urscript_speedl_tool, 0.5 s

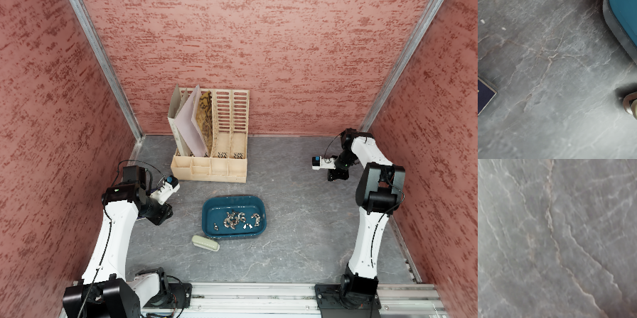R 399 840 575, -16 99 1, 21 2 98, 4. L -245 737 363, 22 93 31, 83 -1 -56, 31. Camera 896, 0 78 63, 100 0 0

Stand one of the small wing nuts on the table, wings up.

speedl(in_tool([-0.040, 0.000, 0.075, 0.02, 0.00, 0.06]), a=5) # right
rq_move(254) # right
speedl(in_tool([0.000, 0.000, 0.000, 0.00, 0.00, 0.00]), a=5) # left
rq_move(168) # left
